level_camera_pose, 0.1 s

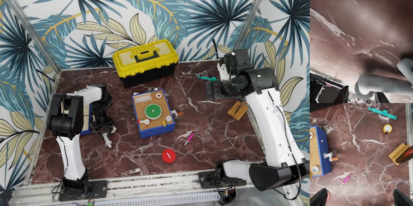R 244 579 427, -4 88 48, 100 1 6, 94. L -261 848 357, 6 83 -56, 80 29 52, 39. Camera 882, -1 84 55, 100 1 0
R561645357496588548600501506094 L435712339506583444580529552039

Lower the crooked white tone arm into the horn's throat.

R561645357496587548600501506094 L436714338507584446581527552039
